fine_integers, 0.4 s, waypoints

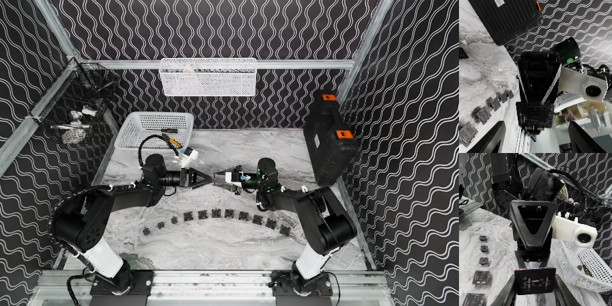R 297 -13 207, 7 100 -2, 90 -5 44, 37. L 294 19 210, -1 -100 -3, -43 -2 90, 65. Camera -125 -62 879, 63 0 -78, 0 -100 0
29656,-1304,20699,-10340,-15410,-15693,3687,29423,1890,20953,15689,-3628,3311,6527

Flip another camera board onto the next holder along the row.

29887,-1042,22103,-10007,-15431,-16065,3112,29828,691,22153,15505,-3859,4008,6658
